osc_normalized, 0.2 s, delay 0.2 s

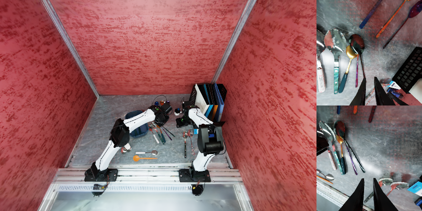R 330 -227 92, 7 26 -96, 38 -90 -22, 18. L 363 -109 93, 28 -23 -93, 63 -69 36, 16. Camera -131 -58 901, 64 -1 -77, 0 -100 1

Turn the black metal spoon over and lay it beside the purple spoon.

[0.086, -0.057, 0.018, -0.019, -0.136, -0.190, 0.32, 0.007, -0.006, -0.040, -0.004, -0.003, 0.002, 0.68]
